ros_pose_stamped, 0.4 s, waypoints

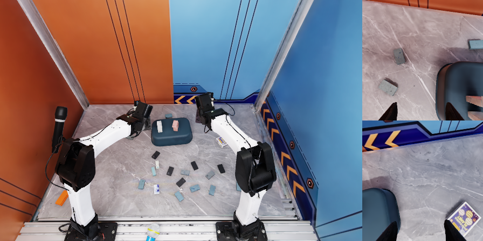R 481 -194 192, 69 -13 -71, -18 -98 1, 54. L 477 145 142, 66 14 -74, 19 -98 -2, 55. Camera -126 -65 872, 65 0 -76, 0 -100 -1
right_pose: {position: {x: 0.4807, y: -0.1944, z: 0.1923}, orientation: {x: 0.921, y: -0.080, z: 0.380, w: 0.038}}
right_gripper: {position: 0.0542}
left_pose: {position: {x: 0.4770, y: 0.1446, z: 0.1415}, orientation: {x: -0.928, y: -0.084, z: -0.361, w: 0.043}}
left_gripper: {position: 0.0546}

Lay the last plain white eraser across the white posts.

right_pose: {position: {x: 0.4807, y: -0.1944, z: 0.1923}, orientation: {x: 0.921, y: -0.080, z: 0.379, w: 0.038}}
right_gripper: {position: 0.0554}
left_pose: {position: {x: 0.4782, y: 0.1564, z: 0.1583}, orientation: {x: -0.920, y: -0.082, z: -0.381, w: 0.028}}
left_gripper: {position: 0.0555}
